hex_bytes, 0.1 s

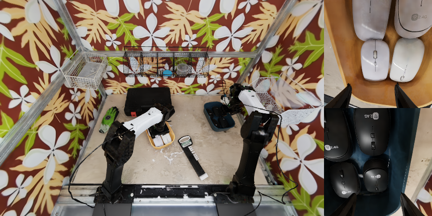R 460 701 503, 7 100 5, 98 -8 16, 66. L -22 705 344, -9 100 -3, 90 9 42, 62. Camera 795, 0 78 63, 100 0 0

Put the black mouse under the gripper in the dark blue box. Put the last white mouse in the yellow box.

7F57C47B983A8BB7FF50A81283E7BF7B68C28025AE
